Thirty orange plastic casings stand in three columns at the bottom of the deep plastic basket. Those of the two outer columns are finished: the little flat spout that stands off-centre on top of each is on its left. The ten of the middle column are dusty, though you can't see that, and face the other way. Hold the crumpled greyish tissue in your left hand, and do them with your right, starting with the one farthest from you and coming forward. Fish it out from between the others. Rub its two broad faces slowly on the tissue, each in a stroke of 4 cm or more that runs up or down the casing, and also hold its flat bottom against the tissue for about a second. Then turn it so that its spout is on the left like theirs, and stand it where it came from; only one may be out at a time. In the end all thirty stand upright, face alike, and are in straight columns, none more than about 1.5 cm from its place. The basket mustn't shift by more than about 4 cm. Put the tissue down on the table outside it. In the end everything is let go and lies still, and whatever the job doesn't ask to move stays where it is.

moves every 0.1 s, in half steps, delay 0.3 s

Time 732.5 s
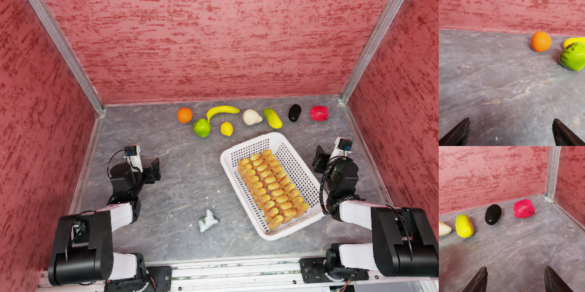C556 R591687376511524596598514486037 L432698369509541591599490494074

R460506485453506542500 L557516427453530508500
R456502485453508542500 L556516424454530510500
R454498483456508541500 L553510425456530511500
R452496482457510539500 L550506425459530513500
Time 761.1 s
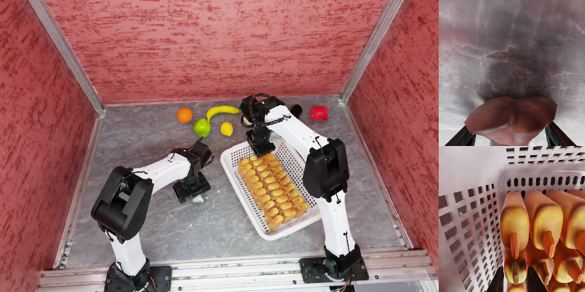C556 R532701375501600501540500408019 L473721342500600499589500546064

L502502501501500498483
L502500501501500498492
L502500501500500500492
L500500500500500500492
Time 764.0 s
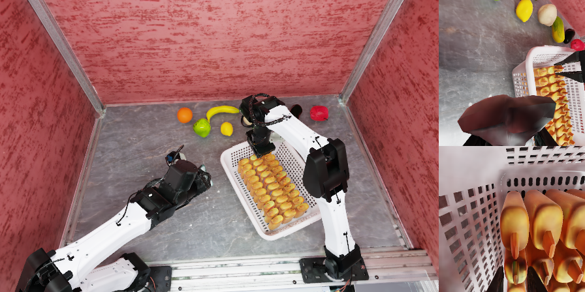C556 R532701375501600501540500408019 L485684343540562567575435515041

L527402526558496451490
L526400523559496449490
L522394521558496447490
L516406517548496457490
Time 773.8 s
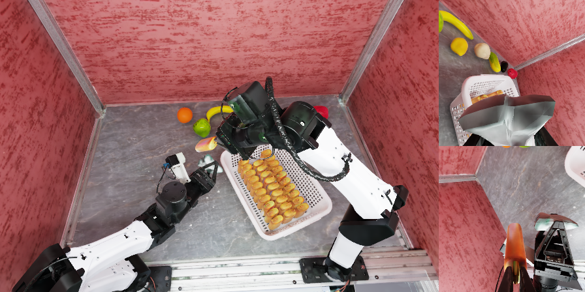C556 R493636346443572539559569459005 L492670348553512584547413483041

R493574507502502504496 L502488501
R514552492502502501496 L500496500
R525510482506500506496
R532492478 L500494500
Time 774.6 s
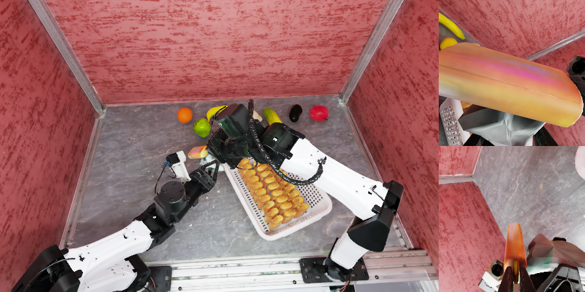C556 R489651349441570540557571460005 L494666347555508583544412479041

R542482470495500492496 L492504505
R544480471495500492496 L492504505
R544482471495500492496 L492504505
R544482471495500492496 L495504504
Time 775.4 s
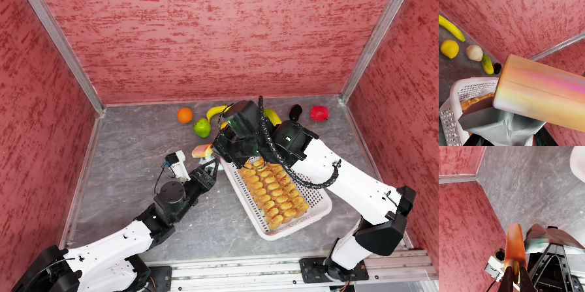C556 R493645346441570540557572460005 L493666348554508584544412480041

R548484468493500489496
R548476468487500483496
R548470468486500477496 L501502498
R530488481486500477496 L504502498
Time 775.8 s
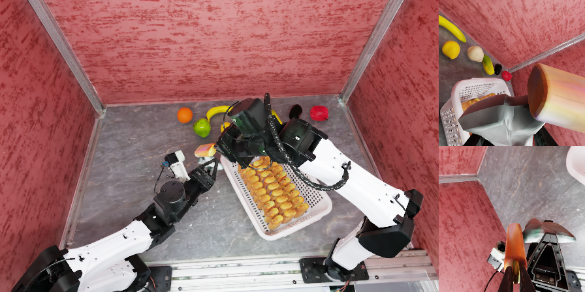C556 R496642344441570540557571460005 L492666348553508584544412481041

R513524494486500477496 L509502494
R504552500486500477496 L511502493500506500490
R500548504488500481496 L511502493500506500490
R500528504493500489496 L509502494
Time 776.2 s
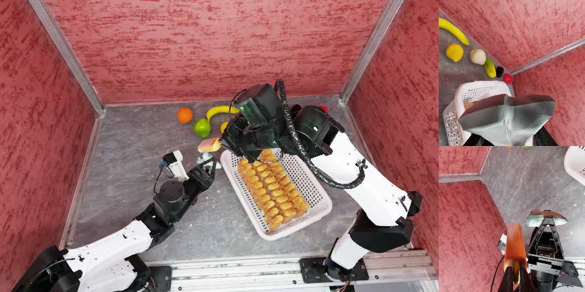C556 R499633342443573539559569458005 L491666349551508586544412482041

R501516503497500493496 L508502495
R501516503 L508502495
R500522504 L505502496
R499524506 L505502496
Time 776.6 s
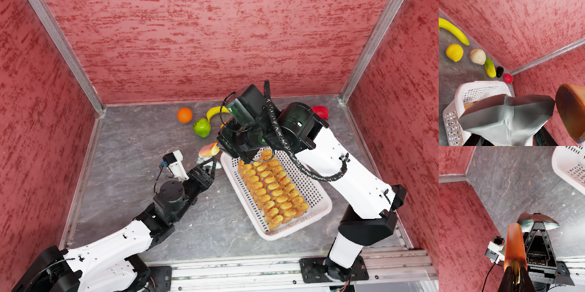C556 R497638343448578535563563455005 L491666349551508586544412482041

R500524504 L504502498
R500520504
R501518503
R501516503
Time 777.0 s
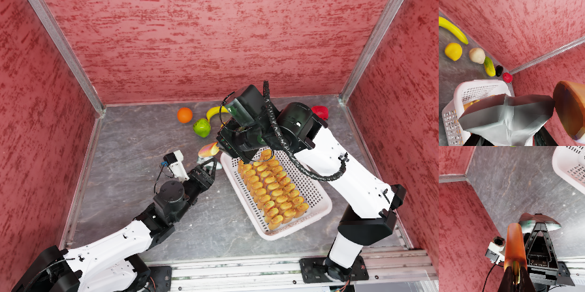C556 R497639343448578535563563455005 L492666348552508585544412481041

R501516503
R501514503
R501512503
R502510501
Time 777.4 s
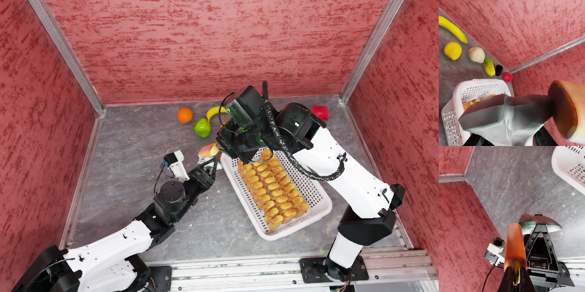C556 R497640344448578535564563455005 L492666348552508585544412481041

R502508501
R502504501 L500494500
L500494500
L500494500
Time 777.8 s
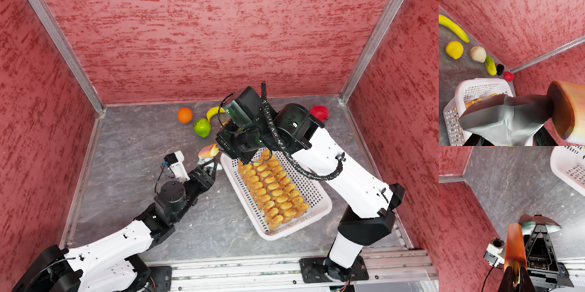C556 R497640344449578535564562455005 L492667348552509585545412482041

L500494500
L500494500
L500494500
L500494500
L500494500
L500494500
R516490493 L500494500
R532476487499502502496 L500494500
R555480498505492491496 L500494500
R577488508511482478496 L500496500
R584508523511478471496
R576524530510476469496
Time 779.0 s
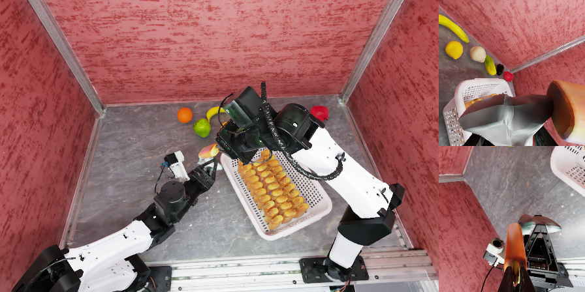C556 R498640344449579535565561456005 L492667348552508585544412481041

R558532528506476471496 L498508499
R547544531502474471496 L497514501497500505490
R544556536498476468496 L497514501496500507490
R543558538497476470496 L497514501496500507490
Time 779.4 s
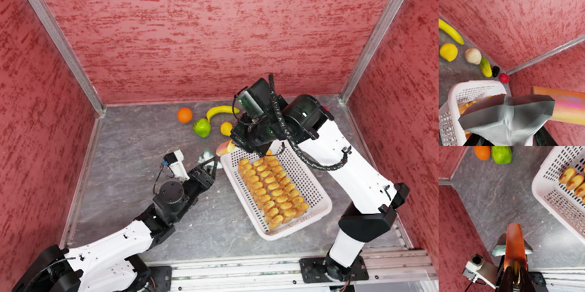C556 R510644350460585535577552464005 L492665348553505585542412479041

R544556536497474470496 L497514501496500507490
R545552537497474470496 L497512501
R544550536496474472496 L500508500
R546550540496474472496 L500504500
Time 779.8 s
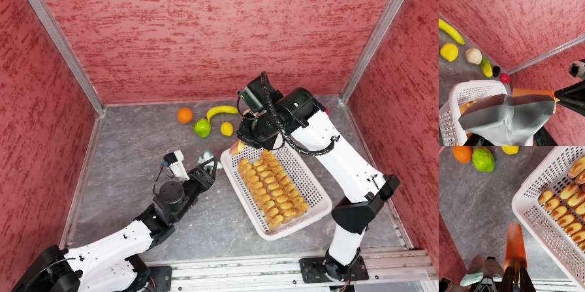C556 R517654358471591529588537471005 L492665348553506585543412480041

R546548540495472474496
R543538538496474476496
R535530535496466479496
R530520532500460481496
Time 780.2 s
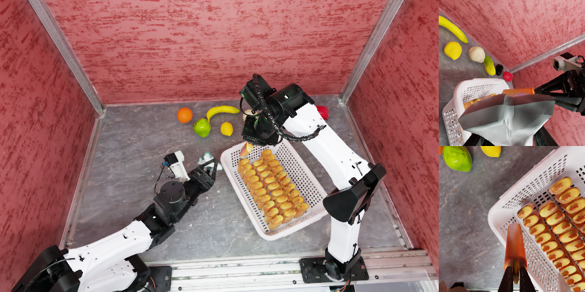C556 R523665365483596522596521481005 L492667348553509585545413481041

R521506520501468487496
R512494507507434485496
R506484499511400481496
R502482497515370479496
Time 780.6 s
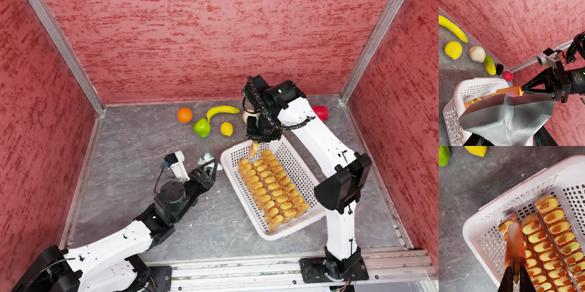C556 R528673371491598516599510496005 L492667348553509584545413481041

R502482497516354474496
R501484498516346474496
R501484498516342474496
R501484498516342474496
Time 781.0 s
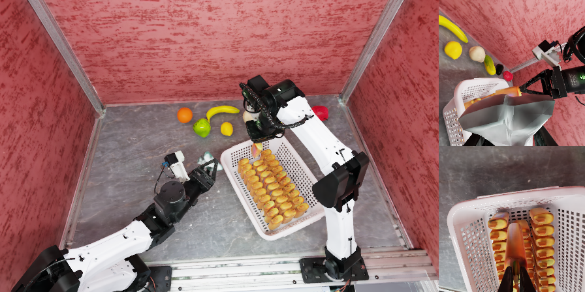C556 R529673371492598516588499547005 L492667348553509584545413481041

R500486496517340473496
R500486496517340473496
R499486497514340473496
R497500498507384481496
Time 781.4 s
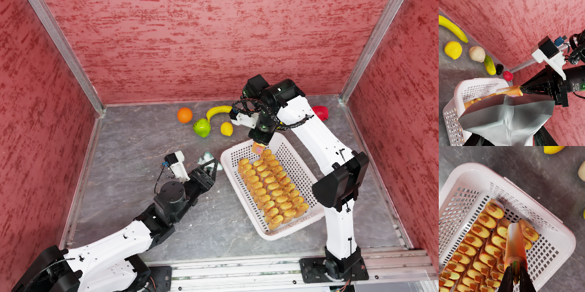C556 R529672371492598517530486594005 L492667348553509584545413481041

R494512501502428489496
R494520501496464495496
R494516499496482500496
R495518497494492499496
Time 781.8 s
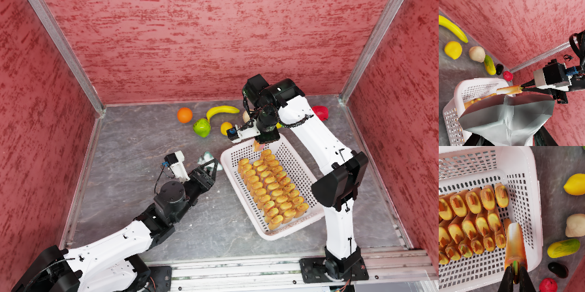C556 R529673372494598517467482593005 L492667348553509584545413481041

R498516496493498500496
R496516495493500500496
R496518495493500500496
R496516495493500500496
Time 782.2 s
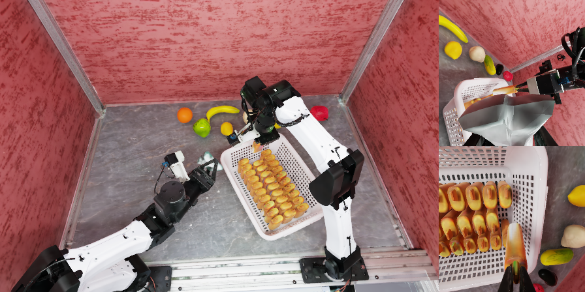C556 R528676373495599516460484590005 L492667348553509584545413481041

R496516495493500500496
R497510493493502503496
R498504492495502504496
R498498492
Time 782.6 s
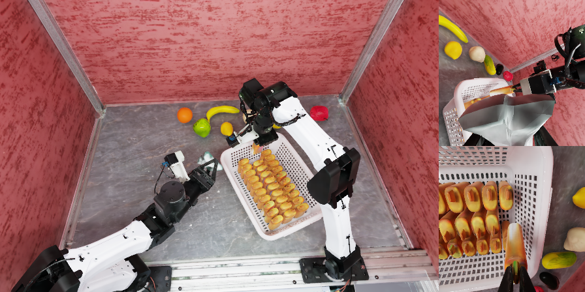C556 R528679373496599514459486590005 L492667348553509584545413481041

R498496492
R498494492
R498494492
R498494492
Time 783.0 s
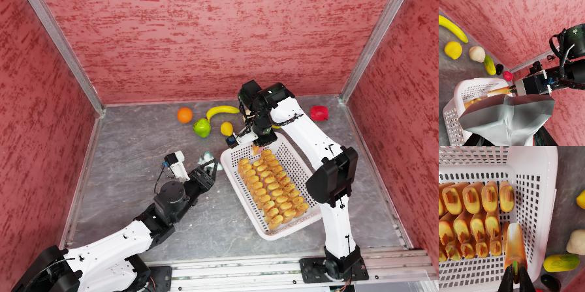C556 R528681374497599513459487590005 L492667348553509584545413481041

R498494492
R500494493
R499494494
R499492497
R500490500
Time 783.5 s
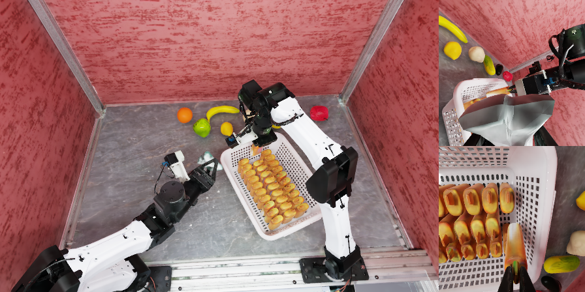C556 R527681373496599512459487590005 L492667348553508584545413481041

R500490500
R500490500
R498502499499500497496
R498514496496500495496
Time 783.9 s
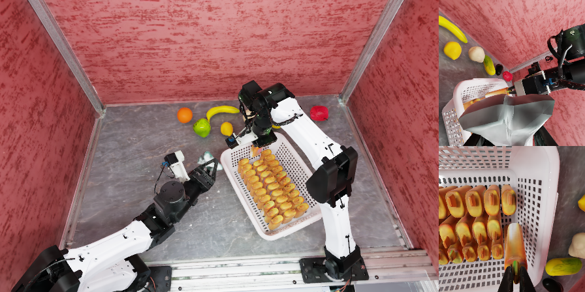C556 R527681373495599511459488591005 L492667348553508584545413481041

R497528498493500493496
R497542501489498491496
R497558505486498492496
R494574506483498490496
R494580506484500492496
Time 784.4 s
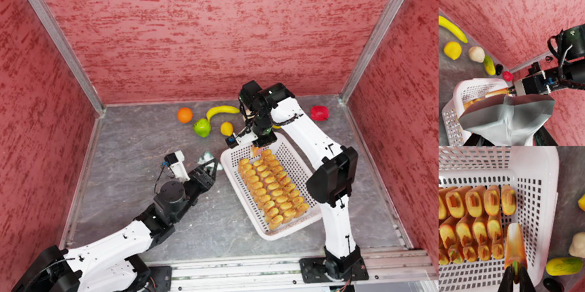C556 R527681373495599510460489591005 L492667348553508584545413481041

R494580506487500494496
R495566504490500496496
R497562505492500498496
R498556508491502499496
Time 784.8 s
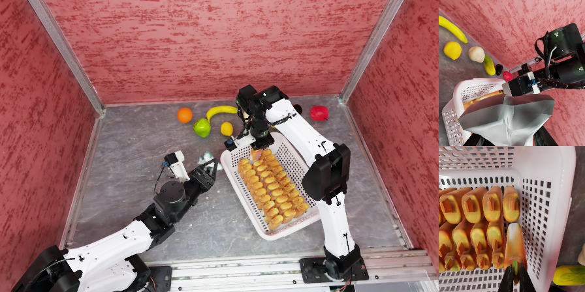C556 R527689373498600505460495591005 L492667348553508584545413481040

R499556506491502499496
R500552504492502498496
R500554500490500496496
R501552498491500495496
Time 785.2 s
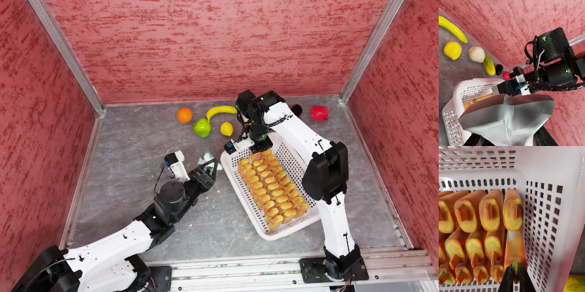C556 R527693374497600504460496592005 L492667348553508584545413481040

R501550498491500495496
R500544500491500495496
R499536502493500496496
R499534502493500496496
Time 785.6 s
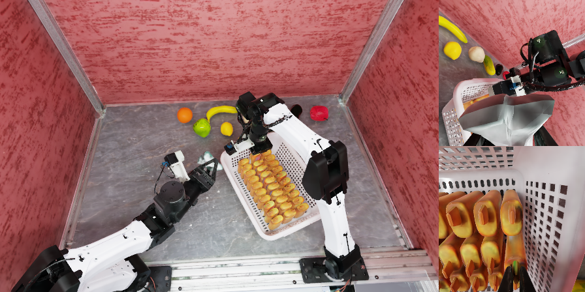C556 R527696374497600503461497592005 L492667348553508584545413481040

R499534502493500496496
R500534500493500496496
R500534500493500496496
R500534500493500496496
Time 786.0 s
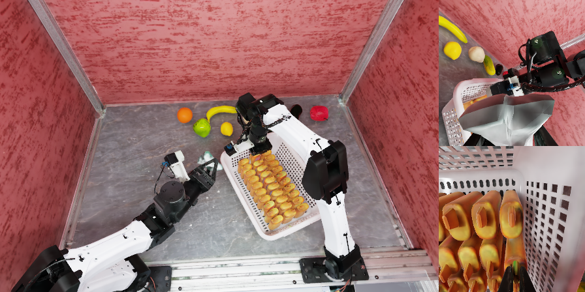C556 R527697374497600503461496592005 L492667348553508584545413481040

R501530498493500496496
R501520498495500497496
R501506498
hold
hold
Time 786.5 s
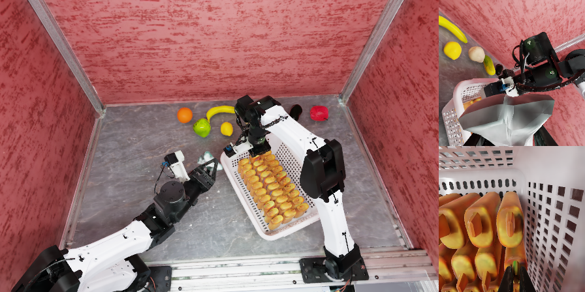C556 R527701374499600500461500592005 L492667348553508584545413481040

R501498498500500500515
R501498498500500500515
R501498498500500500511
hold
hold
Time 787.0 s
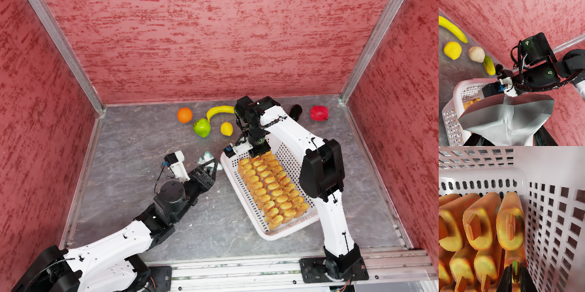C556 R527701374499600500461500592018 L492667348553508584545413481040

hold
R502478497
R503456495503500502500
R510438492507500504500
R517422492512500507500
R530436481512500507500
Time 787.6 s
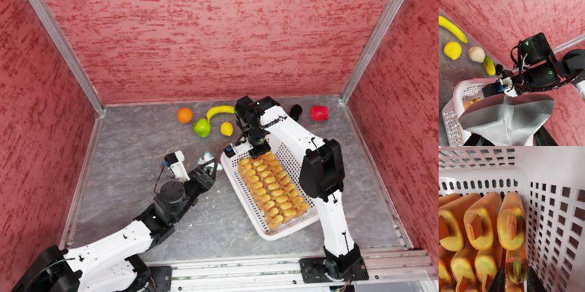C556 R527701373499600499461501592018 L492667348553508584545413481040

R540456473510498506500
R532476478508498502500
R511500497506496501500
R496512510506494501500
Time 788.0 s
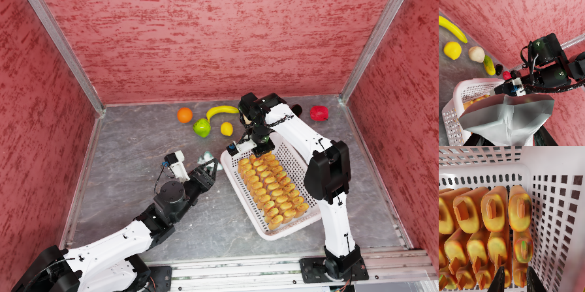C556 R532695370499600500463499593018 L492667348553508584545413481040

R496516510503494502500
R496518507502494501500
R496516507502494501500
R497518505
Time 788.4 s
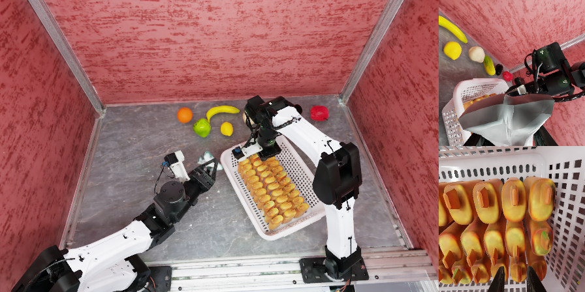C556 R534697368499600500463500593018 L492667348553508584545413481040

R498520503500494500500
R498522503
R497520505500494500500
R497516505
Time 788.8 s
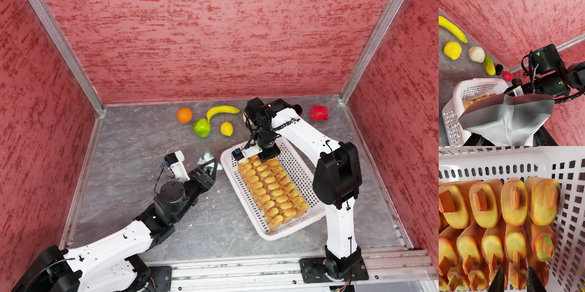C556 R534699368499600499463500593018 L492667348553508584545413481040

R497512505
R497508505
R498506503
R498506503
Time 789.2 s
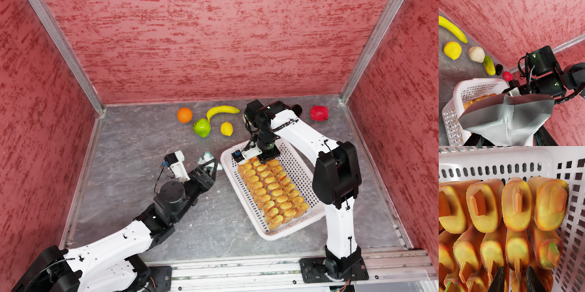C556 R534701368499600499463500593018 L492667348553508584545413481040

R498506503
R498506503
R499504502
hold
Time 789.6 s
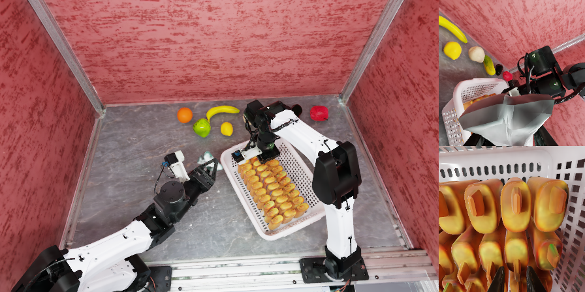C556 R534701369499600499462500592018 L492667348553508584545413481040

hold
hold
R500500500500502500482
R500500500500502500482
